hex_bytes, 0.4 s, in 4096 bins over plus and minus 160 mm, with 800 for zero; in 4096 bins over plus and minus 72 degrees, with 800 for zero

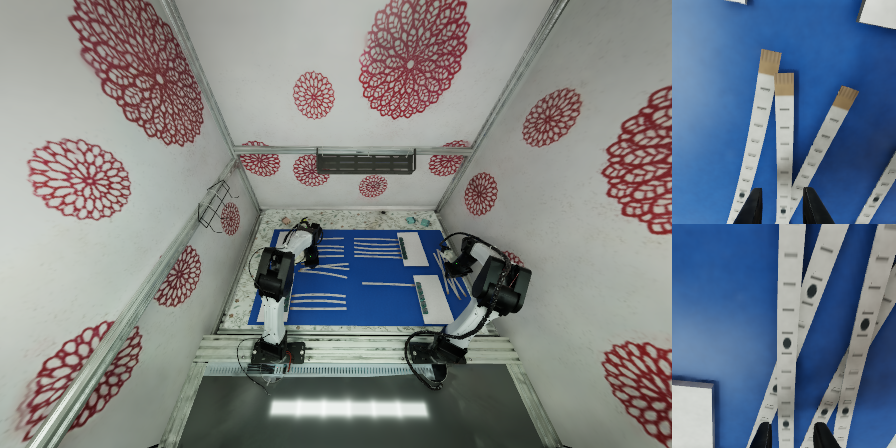R 548 851 402, 1 100 1, 99 -1 15, 23. L -119 847 458, -1 100 -2, -17 2 99, 23. Camera 881, 0 76 65, 100 0 0

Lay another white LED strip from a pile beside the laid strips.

7E07E783C8067E37F5C0C8057F18967FD7FE7FDC01
